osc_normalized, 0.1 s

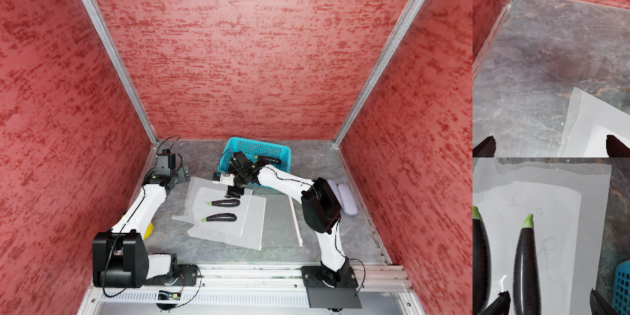R 328 93 111, 10 54 -84, 99 -4 10, 65. L 366 332 173, 66 19 -73, 26 -96 -1, 91. Camera -116 49 880, 64 1 -77, 1 -100 0

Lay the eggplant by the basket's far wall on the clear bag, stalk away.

[0.042, -0.051, 0.017, -0.027, -0.002, -0.020, -0.46, 0.000, 0.000, 0.000, 0.000, 0.000, 0.000, -1.00]
